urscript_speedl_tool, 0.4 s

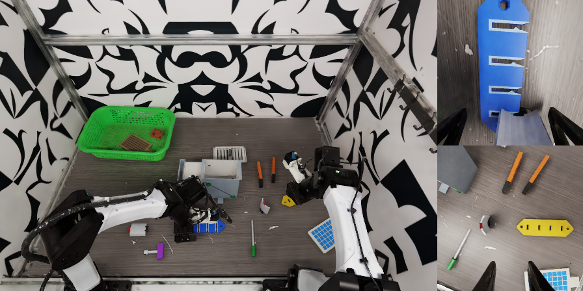R 248 709 371, -18 91 38, 90 0 43, 32. L -88 858 307, 19 98 2, 6 1 -100, 89. Camera 884, 1 79 62, 100 -1 0

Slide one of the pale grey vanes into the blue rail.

speedl(in_tool([0.000, 0.000, 0.000, 0.00, 0.00, 0.00]), a=5) # right
rq_move(165) # right
speedl(in_tool([0.001, 0.000, -0.001, -0.02, -0.01, -0.01]), a=5) # left
rq_move(1) # left
